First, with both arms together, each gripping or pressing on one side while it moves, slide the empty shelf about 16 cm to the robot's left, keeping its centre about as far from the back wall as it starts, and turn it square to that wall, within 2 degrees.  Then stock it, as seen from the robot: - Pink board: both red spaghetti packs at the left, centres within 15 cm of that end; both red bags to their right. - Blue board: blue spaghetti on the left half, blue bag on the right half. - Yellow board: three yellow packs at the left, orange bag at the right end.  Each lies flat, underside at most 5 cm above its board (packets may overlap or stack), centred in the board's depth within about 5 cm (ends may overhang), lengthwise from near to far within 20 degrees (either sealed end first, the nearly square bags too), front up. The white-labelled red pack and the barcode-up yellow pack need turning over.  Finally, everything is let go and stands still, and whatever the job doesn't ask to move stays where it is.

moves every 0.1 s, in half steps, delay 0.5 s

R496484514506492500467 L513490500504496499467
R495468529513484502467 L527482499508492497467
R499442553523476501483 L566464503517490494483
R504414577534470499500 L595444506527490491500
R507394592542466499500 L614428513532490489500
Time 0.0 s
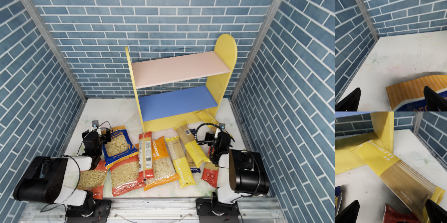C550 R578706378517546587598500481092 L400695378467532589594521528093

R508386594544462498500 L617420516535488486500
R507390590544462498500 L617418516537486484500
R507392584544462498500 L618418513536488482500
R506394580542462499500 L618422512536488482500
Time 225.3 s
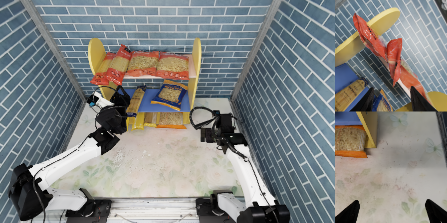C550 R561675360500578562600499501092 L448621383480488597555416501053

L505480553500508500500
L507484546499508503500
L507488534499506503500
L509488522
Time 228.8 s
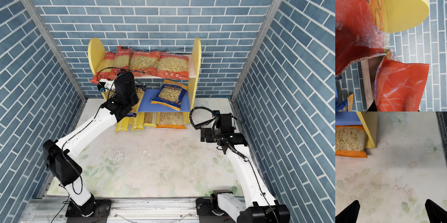C550 R561675360500578562600499501092 L451613406465501594504400503023

L501508489500494494490
L501508489500494494490
L499508490500494494490
L499508490500494494490
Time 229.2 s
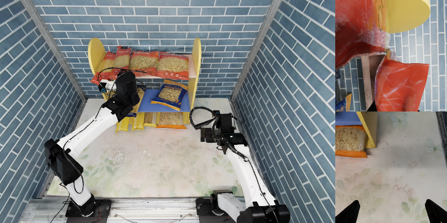C550 R561675360500578562600499501092 L452614406464502593502400503023

L499508490499494496490
L499508490499494496490
L497508491
L497508492
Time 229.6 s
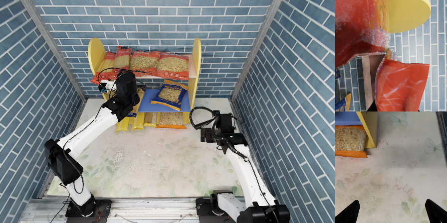C550 R561675360500578562600499501092 L452614406464502593501400502023

L496508493
L496508495
L496506495
L494508496
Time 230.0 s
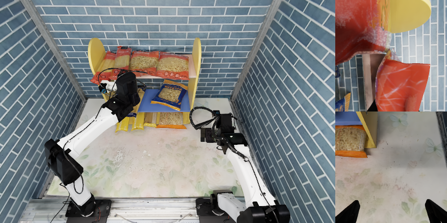C550 R561675360500578562600499501092 L452614405464502593500400502023

L494506496
L494506496
L492508496
L492508496
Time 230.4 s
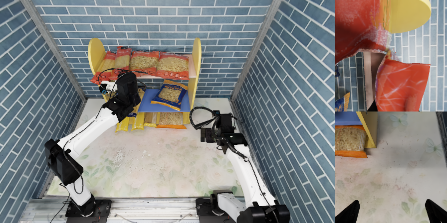C550 R561675360500578562600499501092 L452614405463502593499400502023

L489510497
L487510498
L484510497
L486510496
L488510496497498503540
L488510496497498503540
L488506496499500503531
L500486500504508499500
L504480501507510496500
L504480501507510496500
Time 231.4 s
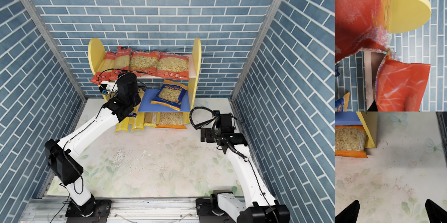C550 R561675360500578562600499501092 L452614405463502593498400502027

L505484490507508496500
L508486480506508498500
L511488456506506498500
L515486436506504498500
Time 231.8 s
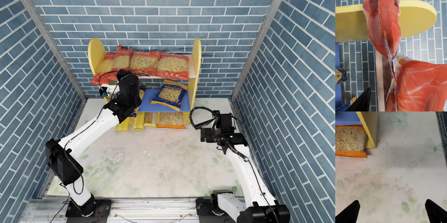C550 R561675360500578562600499501092 L450618404458505591501400506062

L521484417506504498500
L521482411506504498500
L521484405506504498500
L521488398504504501500
L532510407494518515500
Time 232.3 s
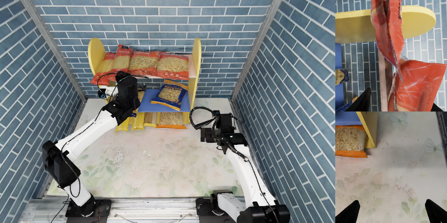C550 R561675360500578562600499501092 L449619400458505591501400506063

L541530419484532528500
L546568449467550553500
L553598470455566574500
L559616489451578586500
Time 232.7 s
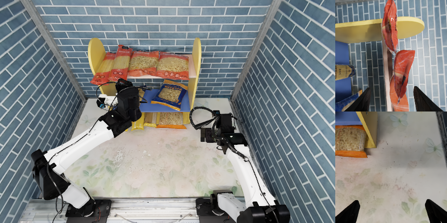C550 R561675360500578562600499501092 L453618386459504591503400506063

L564620496452584592500
L564610510461588593460
L563602519470590592460
L561592532479592589460
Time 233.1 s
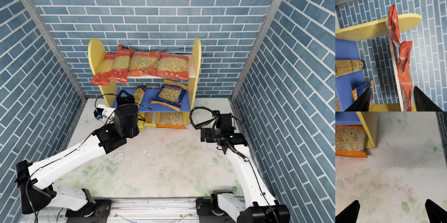C550 R561675360500578562600499501092 L456624372471508595518402513063

L562584541487596587476
L560576554492590578488
L562572566494586571500
L561556577500572557500
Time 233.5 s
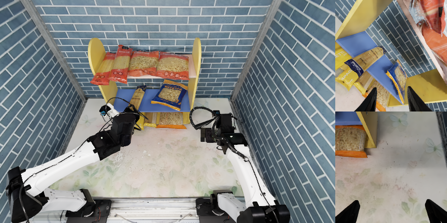C550 R561675360500578562600499501092 L460642372497526596562425523034

L559528588505562540500
L556500599512550523500
L552488607515540514500
L549492608516534510500
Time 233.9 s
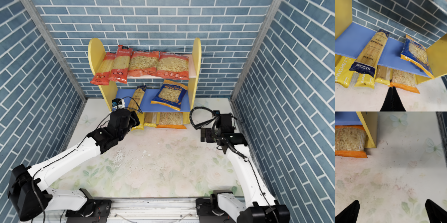C550 R561675360500578562600499501092 L461658379515544589592460504000

L549494610515530508500
L547496603514526504500
L545494597513522502500
L541494579512518498500
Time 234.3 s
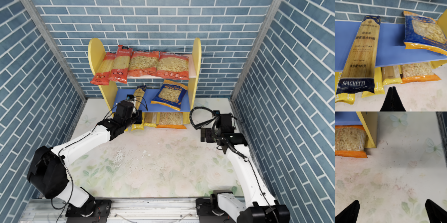C550 R561675360500578562600499501092 L464670392523556580597482484000

L540492569511514496500
L537494561509512495500
L537492561509512495500
L535496562509512495500
